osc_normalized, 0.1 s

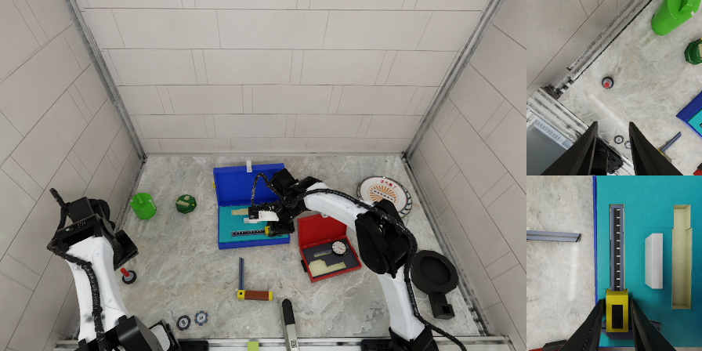R 352 30 55, -3 43 -90, 100 8 0, 35. L 194 435 176, 22 17 -96, 71 -71 3, 41. Camera -122 66 886, 65 -1 -76, -1 -100 1

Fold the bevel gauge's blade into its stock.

[-0.008, -0.017, 0.038, -0.005, 0.014, 0.003, 0.10, 0.000, 0.000, 0.000, 0.000, 0.000, 0.000, 0.06]
